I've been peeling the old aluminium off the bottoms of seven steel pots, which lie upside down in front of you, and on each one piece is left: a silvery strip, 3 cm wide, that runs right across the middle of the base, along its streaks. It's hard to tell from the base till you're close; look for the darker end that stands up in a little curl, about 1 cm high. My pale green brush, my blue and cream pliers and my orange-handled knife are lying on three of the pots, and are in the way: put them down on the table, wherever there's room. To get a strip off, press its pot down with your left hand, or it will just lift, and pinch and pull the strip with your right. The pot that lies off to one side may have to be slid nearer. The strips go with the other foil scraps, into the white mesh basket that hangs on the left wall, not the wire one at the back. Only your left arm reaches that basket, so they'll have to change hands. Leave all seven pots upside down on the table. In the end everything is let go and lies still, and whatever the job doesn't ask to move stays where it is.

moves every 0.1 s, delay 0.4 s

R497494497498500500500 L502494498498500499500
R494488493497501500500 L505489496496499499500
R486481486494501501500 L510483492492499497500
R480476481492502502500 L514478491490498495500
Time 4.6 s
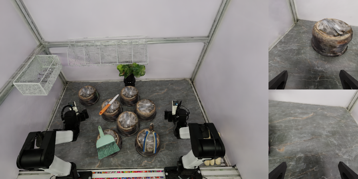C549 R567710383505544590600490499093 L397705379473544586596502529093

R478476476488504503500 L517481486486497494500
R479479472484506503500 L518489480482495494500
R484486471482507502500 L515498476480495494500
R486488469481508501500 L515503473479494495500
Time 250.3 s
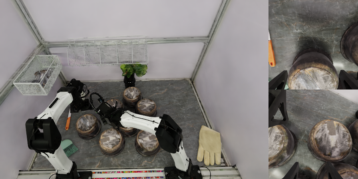C549 R455688366468570563585492553050 L414697371499599513599499514093

R472503482500495500500 L505500474505527486460
R473503483500495500500 L506500473505527486460
R473503483500495500500 L507499472505528485460
R473504482500495499500 L508499472505528485460
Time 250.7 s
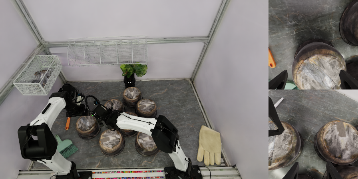C549 R448690362465570562582492557050 L411698363512598513599489494084

R474505481500495498500 L509499469505528485475
R475506482500495498500 L510499468503526485493
R480506484499496498500 L511499468502524486500
R484505486499496498500 L512498471501521487500
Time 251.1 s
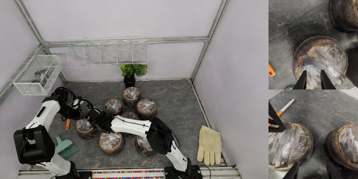C549 R438691357460569560579493561050 L410699359527595515592479468007

R490504490499497498500 L513499474499515489500
R492503491500497498500 L513501475498512489500
R492503490499498498500 L512502476497511489500
R490504490499497498500 L510503476496510489500
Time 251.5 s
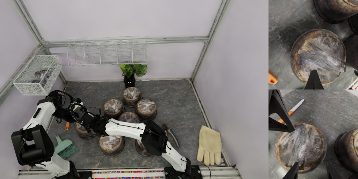C549 R430692353457569558576493565050 L409698355538592515581475447000

R489504489499497498500 L510503477496509489500
R491505489499497498500 L511502477496508489500
R491505489499497498500 L511501477496508490500
R493505490499497498500 L511501478495507490500
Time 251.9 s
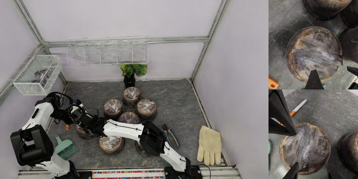C549 R428692352456569558575493566050 L409698353542590513574474438000

R495504492500498498500 L511501479494505491500
R497504493 L511501481494503491500
R498503494 L511499483494501492500
R498503494 L511499483494501492500
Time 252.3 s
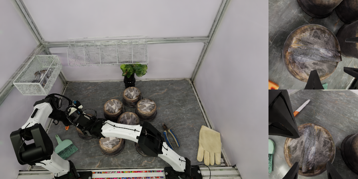C549 R425693351456569557574493567050 L409698352546588512569473432000

R498502494 L511499483494500492500
R498502495 L509500485494500493500
R499502497 L507500488495500495500
L504499494498500498500
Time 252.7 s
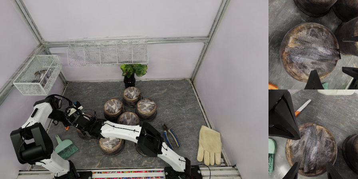C549 R425693350456569557574492567050 L409699351547587510567472431000

L502500497
hold
R500499502
hold
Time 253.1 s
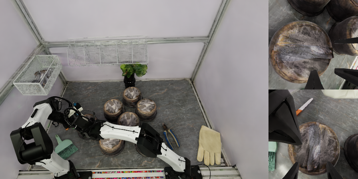C549 R424694348456570556573492568050 L411699347552585506565465432000

hold
hold
hold
R502510502 L501501503501502495504
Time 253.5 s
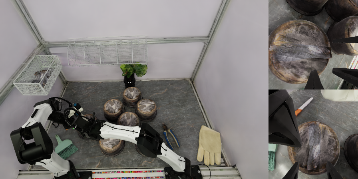C549 R424693348456570556573491568050 L412699347553585505565464433000

R502519502499499500500 L503502505502504490500
R502522502 L503506504502504490500
R502520502 L502509504501503493500
R498512501 L502508503501502497500
R497511501 L501509502
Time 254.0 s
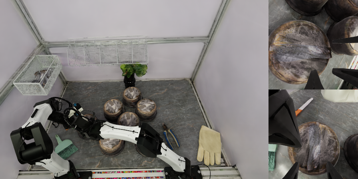C549 R424695348456570556572491568050 L412699347555583506563463432000

R498511500 L499516501500501500500
R499514500 L496520501499501502500
R501515500498499500500 L491527499497503506500
R504517499498499498500 L486532497495504510500
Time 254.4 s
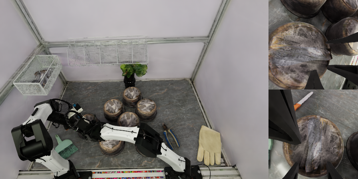C549 R425699348457571556572490569050 L412701347559580505560460430000

R505519498497499496500 L482537495493505513500
R506521497497499496500 L480543492492506515500
R506521497497499496500 L480543492492506515500
R506520497497499496500 L480542492492505514500
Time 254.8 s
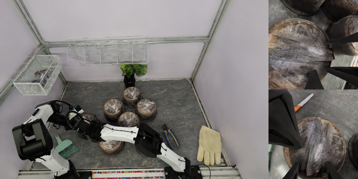C549 R424700349455569556572491568050 L413703347560580504559459431000

R506520498497499496494 L479542492492505514500
R507521498497499496494 L480542492492505514500
R507520498497499496487 L480542492492506515500
R507520498497499495487 L480542492492506515500
R508520498497499494487 L480542492492505515500
R508520497496499495487 L479542492492505515500
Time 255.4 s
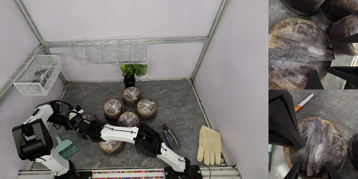C549 R424700348455569556572492569045 L413703347560580504559459431000

R507519496496499495487 L479542492492505515500
R506519495496499496487 L480542492492505515500
R507519495495499495487 L480542492492505515500
R507519495495499495488 L480542492492505515500
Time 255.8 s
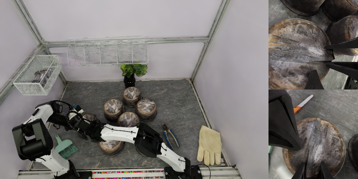C549 R424700349455568558573490568026 L413703347560580504559459431000

R507519495495499495494 L479542492492505515500
R507519495495499495494 L479542492492505515500
R503507497497499499494 L480542492492505515500
R499494499498500502504 L480542492492505515500
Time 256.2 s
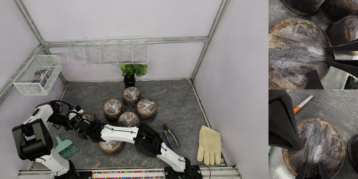C549 R424700349455568558572490568023 L413703347560580504559459431000

R497486501499500504500 L480542492492505515500
R495477502501500507500 L479542492492505515500
R494470503501501508500 L480542492492505515500
R493463503502501509500 L480542492492505515500
R493457503501501509500 L480542492492505515500
R494452503501501508500 L479542492492505515500
R494453502502500508500 L479542492492505515500
R495451503503501508500 L479542492492505515500
R496448503504502508500 L480542492492505515500
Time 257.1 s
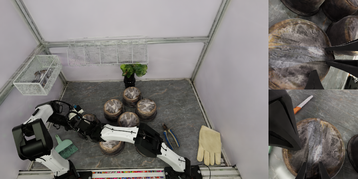C549 R424700349455568557572491568023 L413703347560580504559459431000

R496447503504502508500 L480542492492505515500
R498446502504501506500 L480542492492505515500
R499445501503501505500 L479542492492505515500
R499445500504501505500 L479542492492505515500
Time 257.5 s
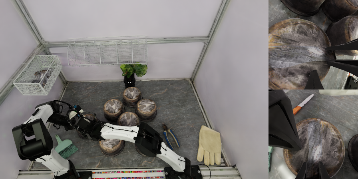C549 R424699350455570555572492569023 L413703347560580504559459431000

R501445499503501504500 L479542492492505515500
R503445498503501503500 L479542493492506516500
R502445499504501504500 L478542493492506516500
R501446499505501505500 L477542493492506517500
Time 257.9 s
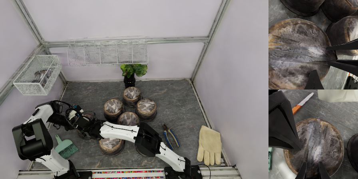C549 R424698350457573553571492569023 L413703346561580504559459431000

R500446499506501506500 L476542494493505517500
R500446500507501507500 L475542494493505518500
R499446500507501508500 L475542495493505518500
R499446500507501508500 L475542495493506518500
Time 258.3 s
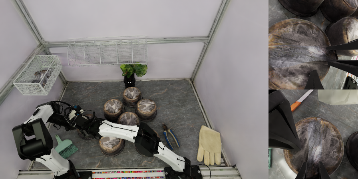C549 R425698349460576551571491570023 L414703346562578503558457431000

R499446500507501508500 L475542495493506518500
R499446500507501508500 L475542495493506518500
R499444500507500508500 L473544497493506518500
R499442500507501508500 L471546499493506518500
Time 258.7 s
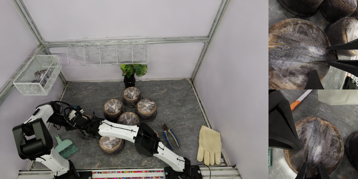C549 R425698349460577551571491569023 L414703346562578503558456431000

R498438500508501509500 L471546499493506518500
R498434500508501510500 L471546499494506519500
R497431501509500511500 L471546499496506520500
R497431501509500511500 L471546499496506520500
R497428501509500512500 L471546499496506520500
R497428501509500512500 L471546499496506520500
R497428501509500512500 L471546499496506520500
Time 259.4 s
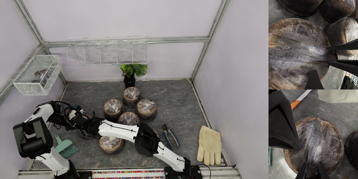C549 R425698349460577550571491569023 L414703346564577501557454432000

R497428501509500512500 L471546499496506520500
R497428501509500512500 L471546499496506520500
R497428501509500512500 L471546499496506520500
R497428501509500512500 L471546499496506520500
R497428501509501512500 L471546499496506520500
R497428501509500512500 L471546499496506520500
R497428501509500512500 L471546499496506520500
R497428501509500512500 L471546499496506520500
R497428501509501512500 L471546499496506520500
R497428501509501512500 L471546499496506520500
R497428501509500512500 L471546499496506520500
R500500500500500500500 L500500500500500500500
hold
R500497500 L499501500
R500495500 L497502500
R500495500 L498502500
R500495500 L490514499499502507500
R500495500 L482526498497504513500
R498491501502500502500 L478532497497505516500
